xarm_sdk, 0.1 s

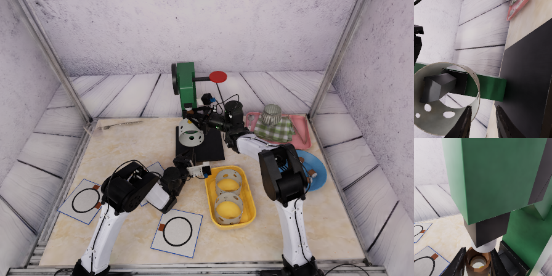R 534 12 245, 42 91 -1, 91 -42 1, 27. L 468 19 85, 93 -37 3, -4 -19 -98, 28. Camera -133 -49 875, 65 0 -76, -2 -100 -2
right.set_servo_cartesian([534.0, 12.4, 245.3, 147.0, -89.4, 97.9])
right.set_gripper_position(255)
left.set_servo_cartesian([468.0, 18.6, 84.6, -88.2, -10.9, -111.8])
left.set_gripper_position(265)

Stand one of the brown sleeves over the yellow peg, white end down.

right.set_servo_cartesian([544.2, 17.5, 228.8, 158.0, -89.3, 86.9])
right.set_gripper_position(107)
left.set_servo_cartesian([464.1, 18.9, 94.5, -87.6, -11.2, -111.9])
left.set_gripper_position(268)
